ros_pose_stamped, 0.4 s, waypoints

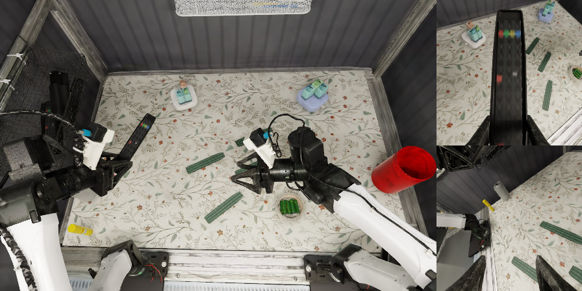R 224 -12 231, 8 94 -33, 83 -25 -50, 55. L 222 273 304, 59 -47 -66, -53 -84 12, 35. Camera -1 -3 868, 42 7 -90, 2 -100 -6
right_pose: {position: {x: 0.2239, y: -0.0122, z: 0.2305}, orientation: {x: -0.731, y: -0.363, z: -0.303, w: 0.492}}
right_gripper: {position: 0.0548}
left_pose: {position: {x: 0.2221, y: 0.2729, z: 0.3044}, orientation: {x: 0.881, y: -0.229, z: 0.378, w: 0.167}}
left_gripper: {position: 0.0347}

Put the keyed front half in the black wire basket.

right_pose: {position: {x: 0.2333, y: -0.0467, z: 0.2098}, orientation: {x: -0.820, y: -0.276, z: -0.272, w: 0.421}}
right_gripper: {position: 0.0555}
left_pose: {position: {x: 0.2395, y: 0.3336, z: 0.3326}, orientation: {x: 0.911, y: -0.178, z: 0.362, w: 0.088}}
left_gripper: {position: 0.0000}
